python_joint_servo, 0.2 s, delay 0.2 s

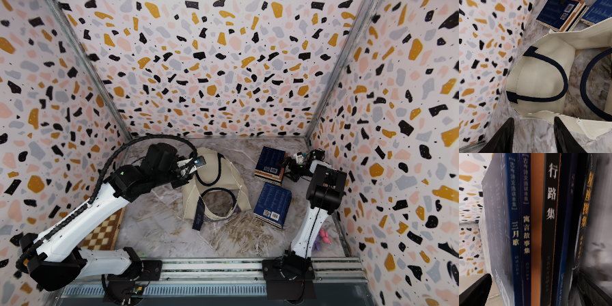R joints -23 127 84 -30 -51 13, 469 -359 47, 48 64 -60, -22 -58 -79, 91. L joints -43 75 83 -49 -8 37, 283 73 322, 65 -42 -64, -76 -37 -53, 39. Camera -122 -67 895, 64 -1 -77, 0 -100 0
right.servo_j([-0.405, 2.214, 1.468, -0.525, -0.886, 0.225])
right.gripper.move(0.091)
left.servo_j([-0.746, 1.304, 1.454, -0.861, -0.132, 0.647])
left.gripper.move(0.039)

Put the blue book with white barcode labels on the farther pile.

right.servo_j([-0.438, 2.131, 1.495, -0.629, -0.789, 0.139])
right.gripper.move(0.092)
left.gripper.move(0.040)
